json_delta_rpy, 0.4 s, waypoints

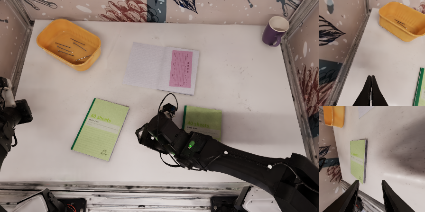R 223 14 87, 38 55 -75, -16 -76 -63, 46. L 322 418 113, 68 14 -72, 21 -98 1, 0. Camera -1 -3 854, 39 -4 -92, -2 -100 3

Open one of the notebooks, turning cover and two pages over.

{"right": {"position": {"x": 4.1, "y": 53.2, "z": -19.0}, "rotation": {"roll": 8.7, "pitch": 6.0, "yaw": 4.2}}, "left": {"rotation": {"roll": 0.1, "pitch": -0.1, "yaw": 0.1}}}
